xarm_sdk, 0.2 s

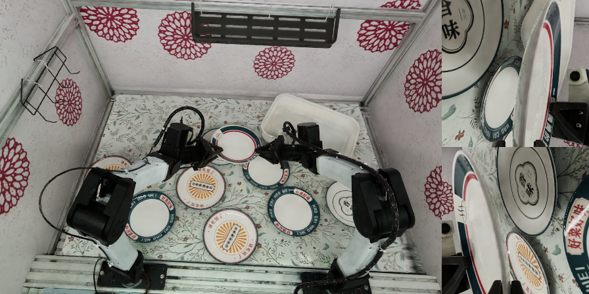R 397 -75 114, 30 84 -46, -24 -40 -89, 4. L 380 70 124, 44 -77 -47, 23 -41 88, 19. Camera -117 49 900, 56 1 -83, 5 -100 2
right.set_servo_cartesian([397.2, -75.5, 114.3, -117.3, 5.0, -21.9])
right.set_gripper_position(40)
left.set_servo_cartesian([380.3, 70.0, 123.6, 118.1, 0.0, 29.7])
left.set_gripper_position(175)

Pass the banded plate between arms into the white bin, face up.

right.set_servo_cartesian([397.3, -76.7, 115.5, -117.2, 2.4, -20.6])
right.set_gripper_position(0)
left.set_servo_cartesian([370.6, 82.5, 118.6, 120.3, 1.5, 30.6])
left.set_gripper_position(344)
